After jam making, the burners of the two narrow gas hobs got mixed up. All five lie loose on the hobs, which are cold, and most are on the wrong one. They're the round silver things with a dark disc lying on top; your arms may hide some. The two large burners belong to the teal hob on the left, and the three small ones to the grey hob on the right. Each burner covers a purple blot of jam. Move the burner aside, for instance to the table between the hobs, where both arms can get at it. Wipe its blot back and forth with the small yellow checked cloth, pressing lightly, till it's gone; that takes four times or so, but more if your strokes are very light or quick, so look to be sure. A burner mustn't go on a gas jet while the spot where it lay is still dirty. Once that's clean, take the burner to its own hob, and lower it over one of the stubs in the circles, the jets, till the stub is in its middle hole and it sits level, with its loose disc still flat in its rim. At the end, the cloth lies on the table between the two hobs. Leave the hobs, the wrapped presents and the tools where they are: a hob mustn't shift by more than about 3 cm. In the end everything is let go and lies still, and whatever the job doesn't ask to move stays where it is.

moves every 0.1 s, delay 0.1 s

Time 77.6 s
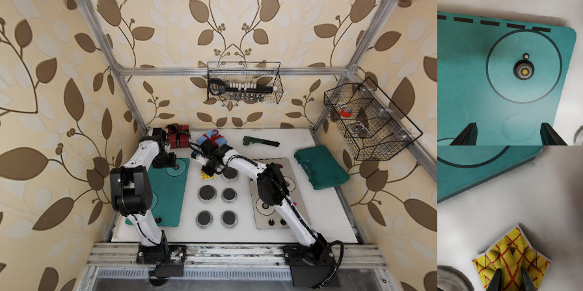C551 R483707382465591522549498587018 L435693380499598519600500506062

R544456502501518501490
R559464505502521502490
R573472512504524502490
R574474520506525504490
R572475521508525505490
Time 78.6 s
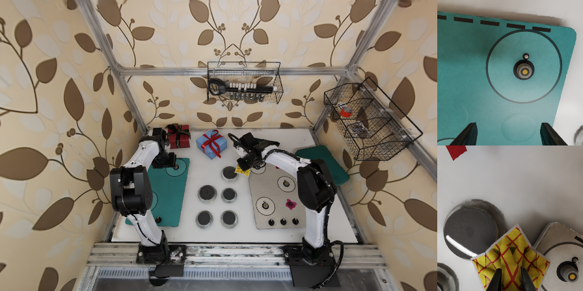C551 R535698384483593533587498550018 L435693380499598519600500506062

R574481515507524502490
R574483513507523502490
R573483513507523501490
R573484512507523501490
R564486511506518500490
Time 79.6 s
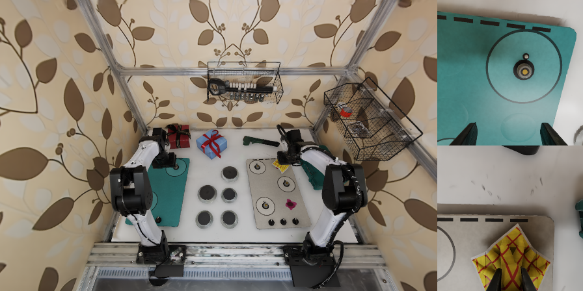C551 R586699391501592539600497504018 L435693380499598519600500506062

R499487505506499500490
R499488504506499500490
R499488503505499500490
R500488502505499500490
R500489502504499500490
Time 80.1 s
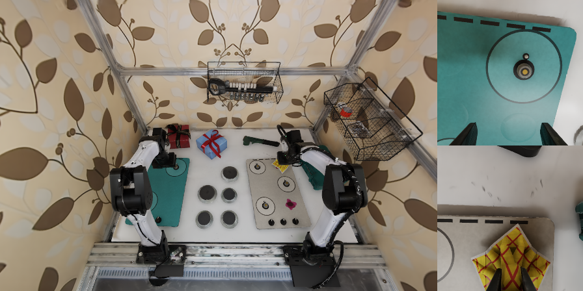C551 R586699391501592540600497505018 L435693380499598519600500506062

R500491502503500501490
R499495502
hold
hold
hold
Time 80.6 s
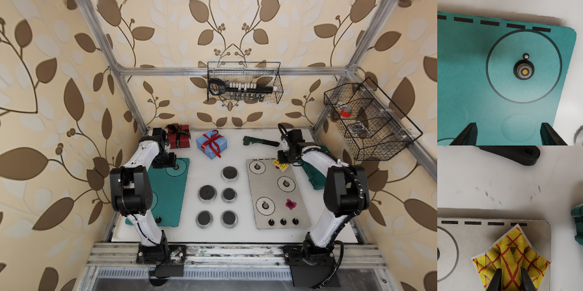C551 R586697392501590543600497505018 L435693380499598519600500506062

R500508500
R500517500499500500490
R501526499
R501533499497500500490
R500534500496500500490
R500533501496500500490
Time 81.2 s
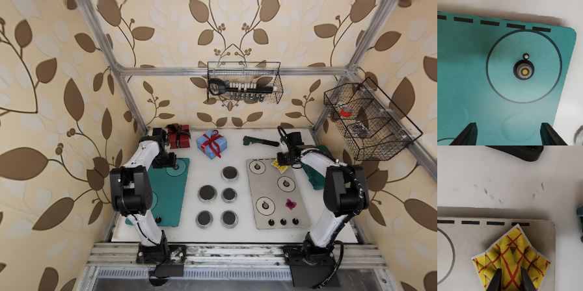C551 R586701391500590544600497505018 L435693380499598519600500506062

R490526498496500500490
R480519496
R493514496
R508514495497501499490
R526514495497502499490
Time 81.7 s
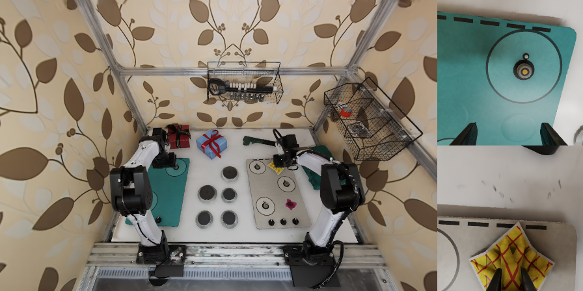C551 R582705391499590543600498507018 L435693380499598519600500506062

R535513496497502499490
R513510496
R490510493497499499490
R472510491497498499490
R465510490496498499490
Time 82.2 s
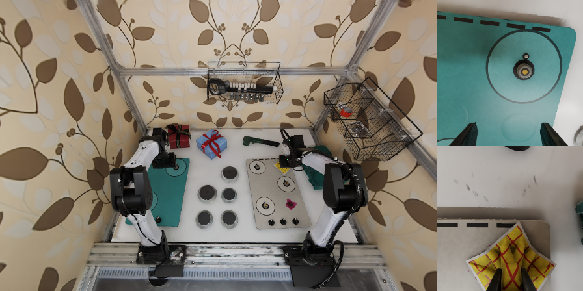C551 R589706392501590544600497504018 L435693380499598519600500506062

R487510491496500500490
R511510492496502500490
R529510493496503500490
R537510493496502499490
R515510491495501498490
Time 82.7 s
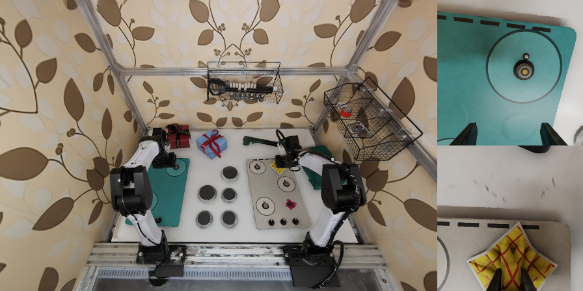C551 R586706392498590544600499505018 L435693380499598519600500506062

R492510489495499498490
R474510489495498498490
R466510489495499499490
R488510490495501499490
R513510492495503499490
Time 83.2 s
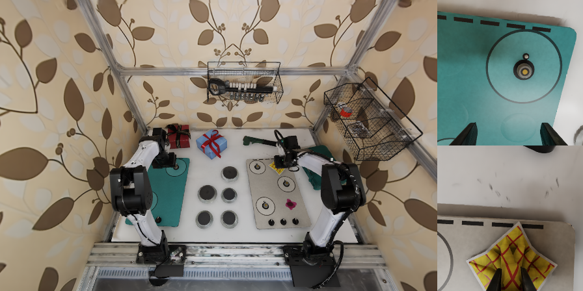C551 R582706391498590544600498508018 L435693380499598519600500506062

R532510494496503499490
R538510494496503499490
R515510492495501498490
R491510490495499498490
R474510490495498498490
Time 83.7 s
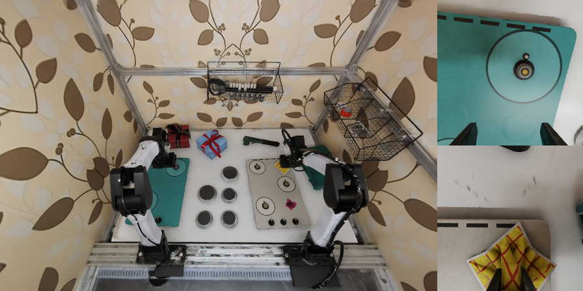C551 R590706392500590544600498503018 L435693380499598519600500506062

R466510490495499499490
R488510491496501499490
R513510493496503499490
R531510494496503498490
R538510494496503498490
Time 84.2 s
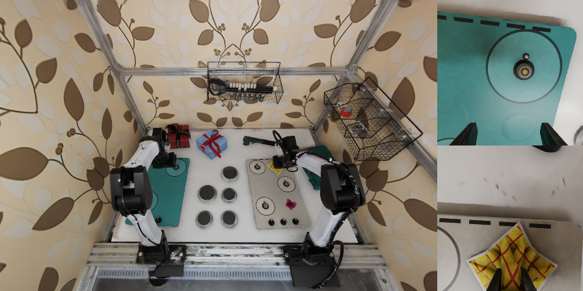C551 R582706391498590544600499507018 L435693380499598519600500506062

R516510492495501498490
R492510491495499498490
R486495489496498498490
R488480488496498499490
R497472475496500499490
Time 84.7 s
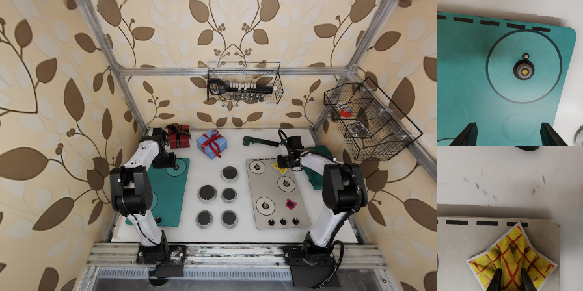C551 R587706390500590543600497506018 L435693380499598519600500506062

R502466467
R503476446499501500490
R503494426
R504508413495500500490
R503509416496500500490
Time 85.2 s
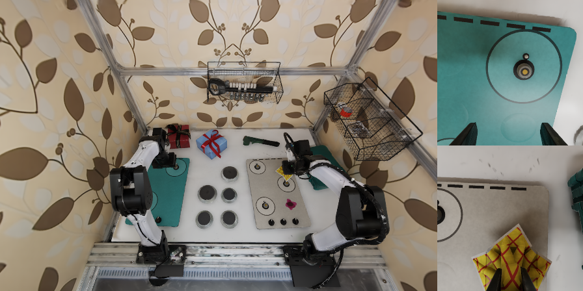C551 R587695372500589545600497506018 L435693380499598519600500506062

R503506422
R502504426
R502506440497500499490
R502508452495500499490
R501510470493501499490
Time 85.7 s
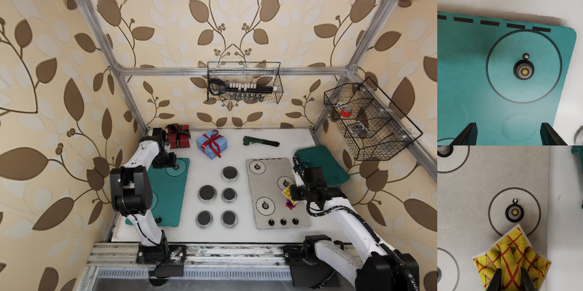C551 R588694346499587549600497507018 L435693380499598519600500506062

R501511482493501499490
R500510489493501500490
R501509492494501499490
R501508493495501499490
R501507494495501499490
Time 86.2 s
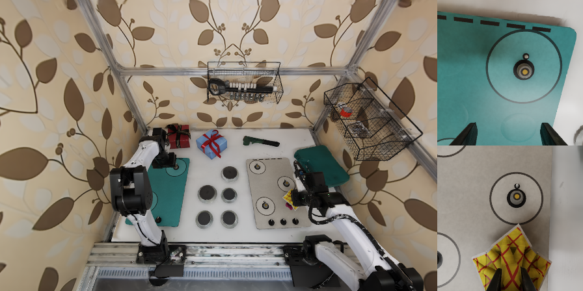C551 R588695340499588547600498507018 L435693380499598519600500506062

R501506495496501499490
R501505496497501499490
R501503498
hold
hold
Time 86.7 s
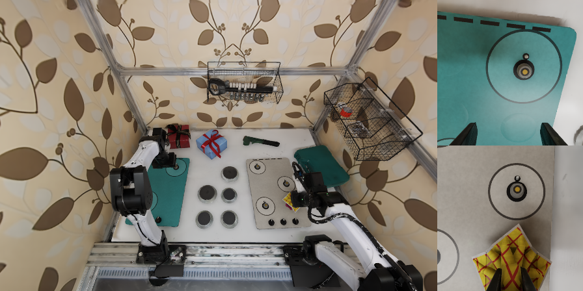C551 R588696338499590544600498506018 L435693380499598519600500506062

hold
hold
hold
R500508501
R500516501499499501490
R500523502
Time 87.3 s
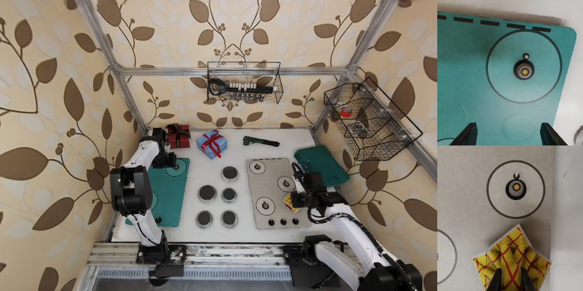C551 R588698338500591542600497506018 L435693380499598519600500506062

R499524505501499501490
R498519508503498501490
R498514511504498501490
R489509507503499501490
R479508501
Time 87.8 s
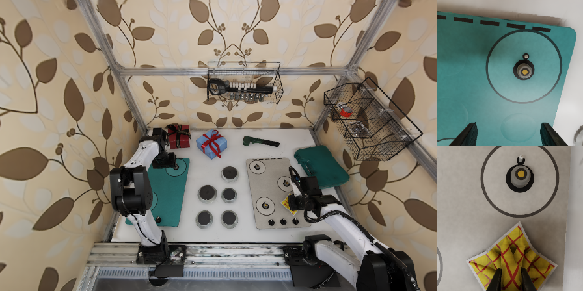C551 R588706338499591541600498507018 L435693380499598519600500506062

R492506497
R511506495
R526509491496502502490
R532509491496499499490
R511509488496496498490
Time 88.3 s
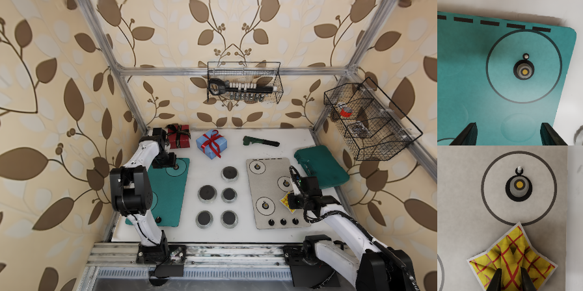C551 R589706340498589545600500504018 L435693380499598519600500506062

R489509486495495498490
R474509485495495498490
R470509485494498500490
R492509486494502501490
R514509487494504501490
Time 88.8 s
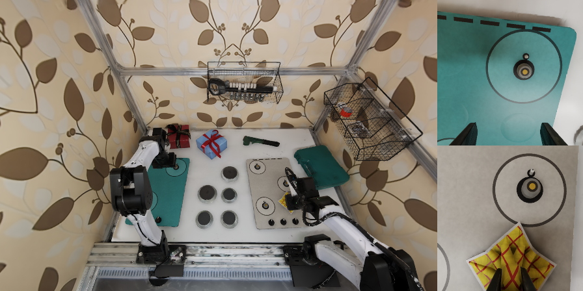C551 R584706340499589546599496510018 L435693380499598519600500506062

R529509489494504501490
R534509489495501499490
R511509487495497499490
R489509486494495498490
R472509486494494499490
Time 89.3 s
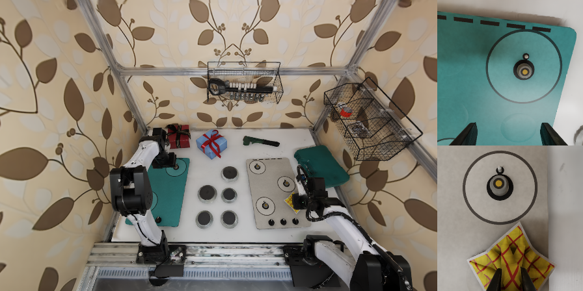C551 R592706340500589546600498503018 L435693380499598519600500506062

R468509485494498500490
R491509486494501501490
R513509488494503501490
R530509490494504501490
R534509490494501499490
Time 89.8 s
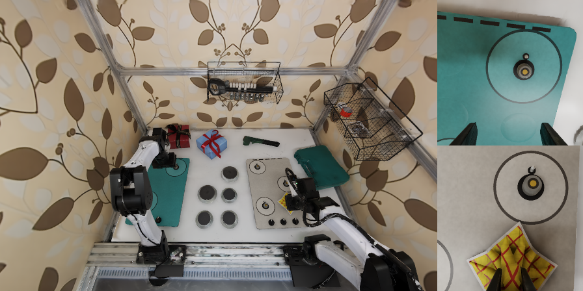C551 R586706339498589546600499507018 L435693380499598519600500506062

R511509488494497499490
R489509487494495498490
R473509486494495498490
R469509486494498500490
R491509487494502501490
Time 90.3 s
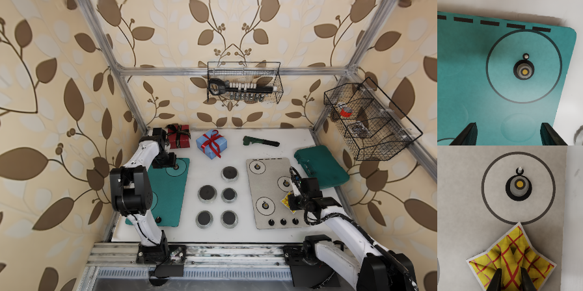C551 R588706340500589546600496508018 L435693380499598519600500506062

R514509489494504502490
R529509490494503502490
R534509489494500499490
R511509488494496498490
R488509487494495498490
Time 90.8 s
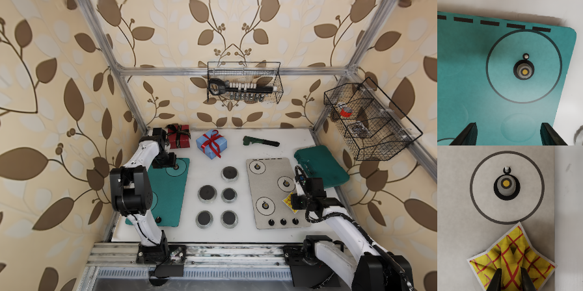C551 R591706340499589546600500503018 L435693380499598519600500506062

R481493486494489498490
R486478486495486500490
R481470485496482501490
R468464489500478501490
R447475486501473502490
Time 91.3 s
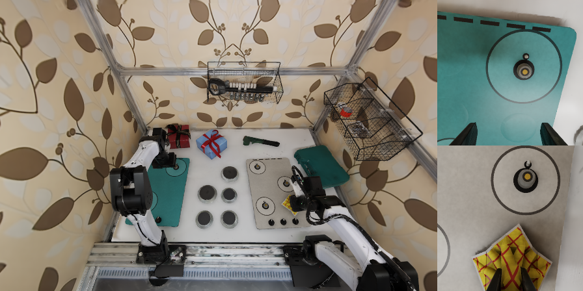C551 R586701336496591542598496518018 L435693380499598519600500506062

R435486481500470502490
R445493484500477502490
R460493491501486502490
R480491501502496502490
R490489508504500502490
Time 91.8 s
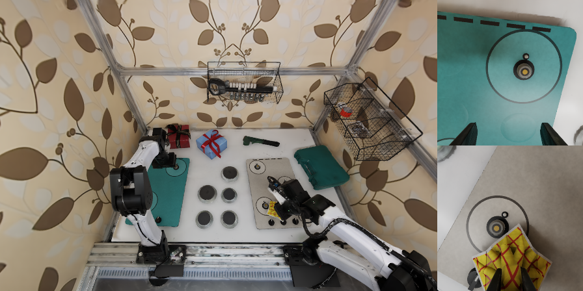C551 R566699328480592535585498552018 L435693380499598519600500506062

R494487511505501503490
R495487511505501503490
R494488510504501503490
R494488510504501503490
R495490509504500502490
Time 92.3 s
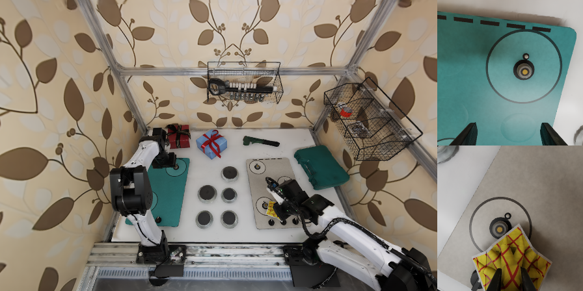C551 R564698328480591536585498552018 L435693380499598519600500506062

R497494505
R499498502
hold
hold
R493499505
R486499509500498500490
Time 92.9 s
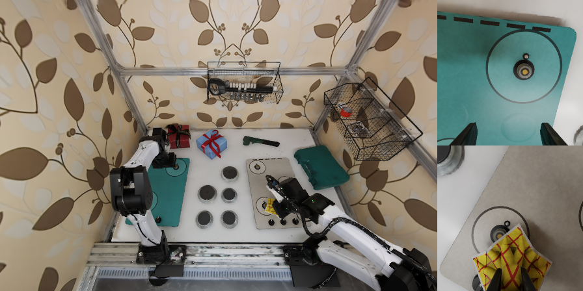C551 R563697330479590538586498552018 L435693380499598519600500506062

R471499519500497500490
R461498527501497501490
R448497536501496502490
R441496542502496502490
R436496545503495503490
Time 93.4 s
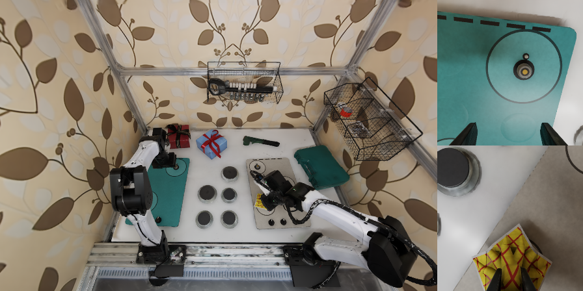C551 R552697337479591535582498557018 L435693380499598519600500506062

R435497545503495502490
R437498543502495502490
R437498542501495501490
R439500541500494500490
R440502538499494499490
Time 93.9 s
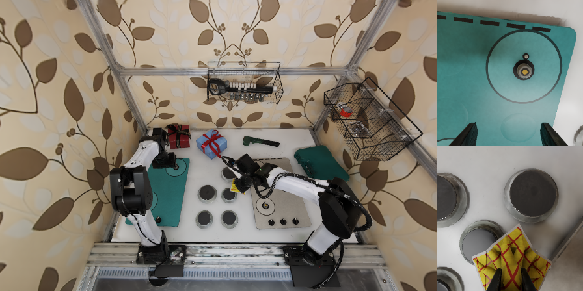C551 R521695359473589536577498564018 L435693380499598519600500506062

R443505535498493498490
R445508531496492497490
R449512528496492496490
R452516525495492495490
R465530515494493494490
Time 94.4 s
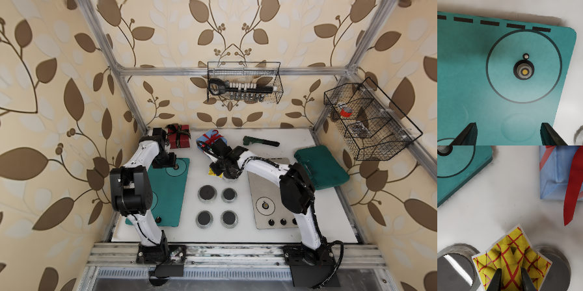C551 R496692377468587538573497568018 L435693380499598519600500506062

R476542508493495494490
R492552497492496493490
R499554494493497494490
R502543492495498496490
R501534494497498498490
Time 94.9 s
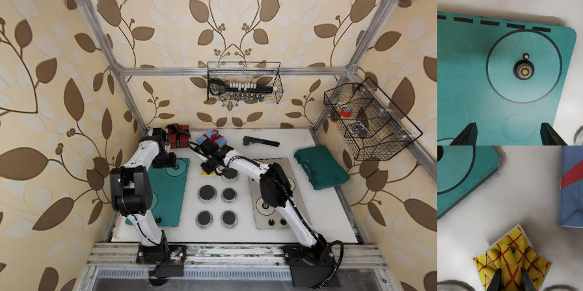C551 R485703385469589534570497571018 L435693380499598519600500506062

R501525494497498499490
R501521495497498499490
R501519494497498498490
R502519493497498498490
R503520493496498497490
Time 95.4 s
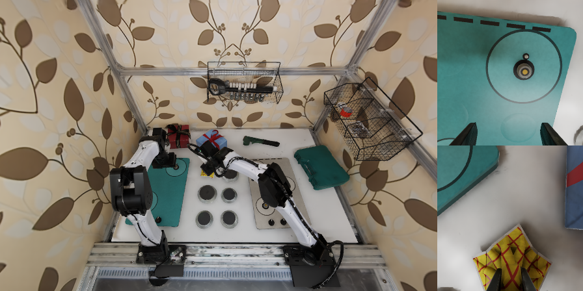C551 R484707385469588535570497571018 L435693380499598519600500506062

R504520492496498497490
R503517493496498497490
R503512494497499498490
R501505497
R501501498
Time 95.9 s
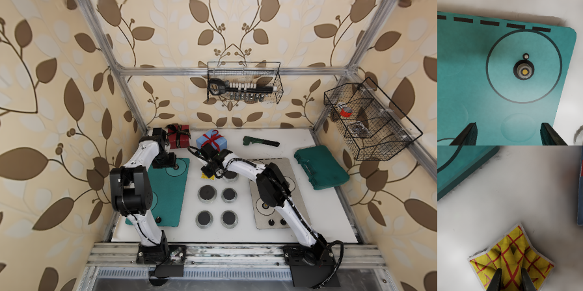C551 R485712383470590532569497573018 L435693380499598519600500506062

hold
hold
hold
R501499499500500500540
R501499499500500500540
R500499500500500500540
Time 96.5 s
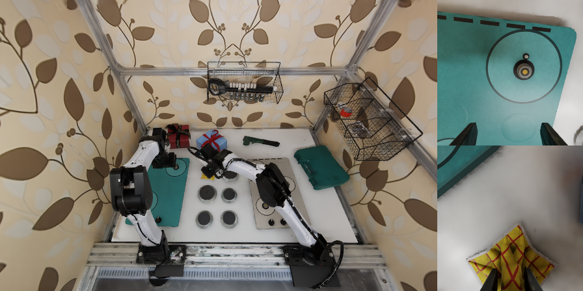C551 R485712383470590531569498573041 L435693380499598519600500506062

R499496501501500501525
R499496501501500501519
R499496501501500501507
R499495501
R498495501
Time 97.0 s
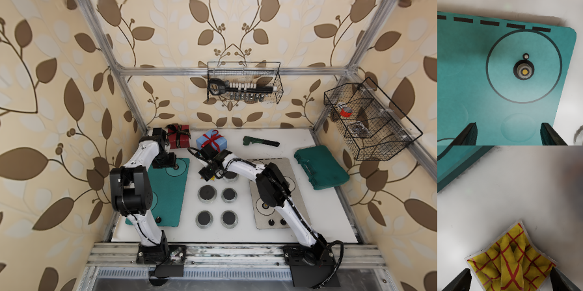C551 R485713383471591530569498573080 L435693380499598519600500506062

R499495501
R499487501500500500500
R499479501499500499500
R503465497498500497500
R508457492497499496500
R524467477493499493500
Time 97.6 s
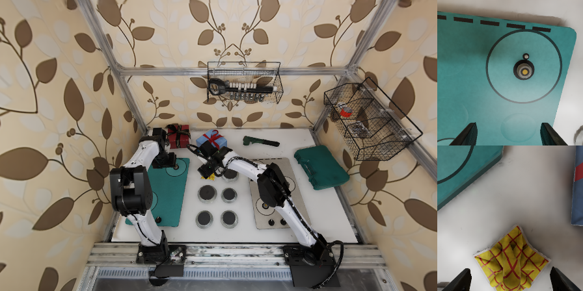C551 R484706383470590531568498573080 L435693380499598519600500506062

R537474464492499490500
R549479451491499490500
R554483445492499491500
R554489445493499491500
R551494448493499492500
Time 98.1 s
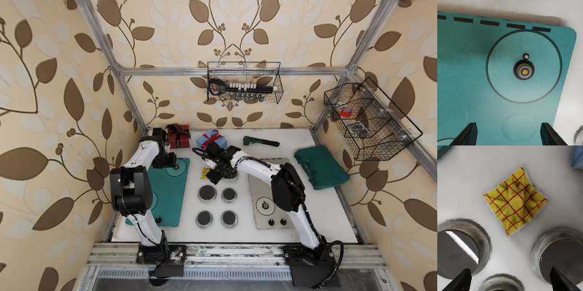C551 R500700367481596520567498574080 L435693380499598519600500506062

R540502460496499495500
R533509468498500497500
R518513483
R507514494
R498507502502501502500
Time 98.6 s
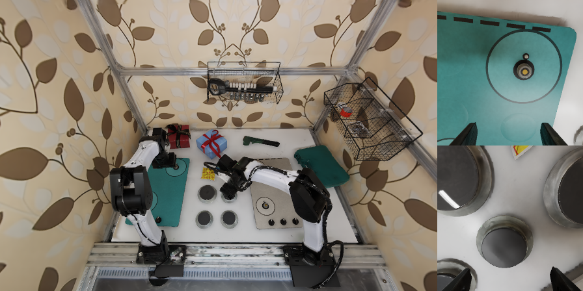C551 R515704351488598513566498575080 L435693380499598519600500506062

R497501504502501502500
R498498503
R500498501
R502499500
R502499500
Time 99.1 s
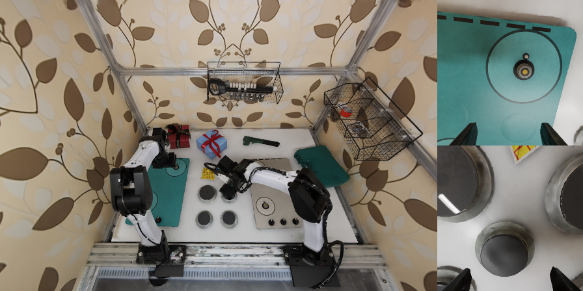C551 R514705352486598515566498575080 L435693380499598519600500506062

R502499500
R502499500
R502499499
R502499499
R502499499
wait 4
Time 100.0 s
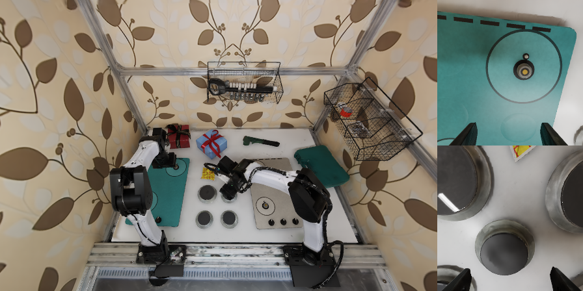C551 R515705351487598515566498575080 L435693380499598519600500506062

hold
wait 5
R497506500
R494512499501499500500
R492521498
R491529497
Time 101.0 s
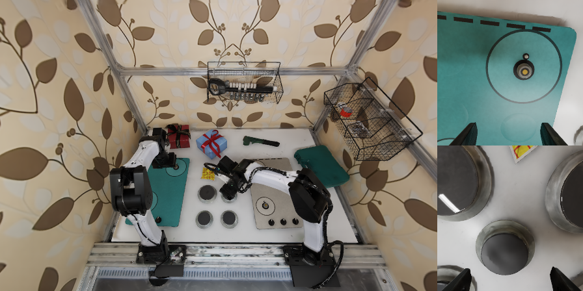C551 R514705351486598515566498575080 L435693380499598519600500506062

R493530499
R495530501
R497525502
R498519502
R499516501
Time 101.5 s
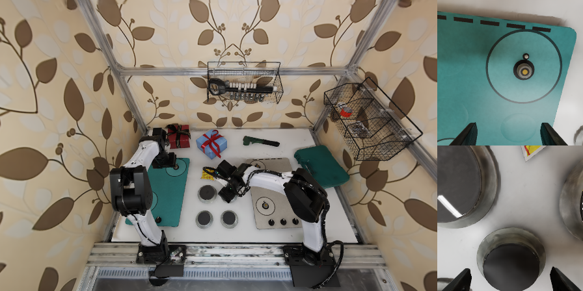C551 R513710350485598516566498575080 L435693380499598519600500506062

R499515501
R500516500
R500515500
R501513500
R501508500
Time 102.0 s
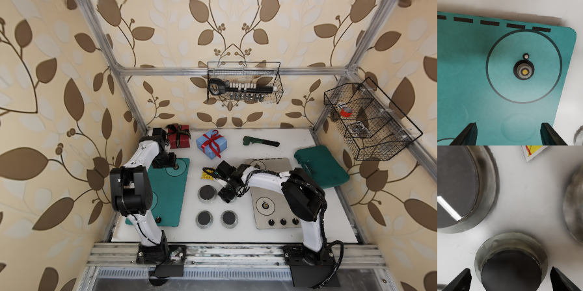C551 R512713351485598515566498575080 L435693380499598519600500506062

R500503500
hold
hold
hold
hold
R501501499499499500475 L500500500500500500532
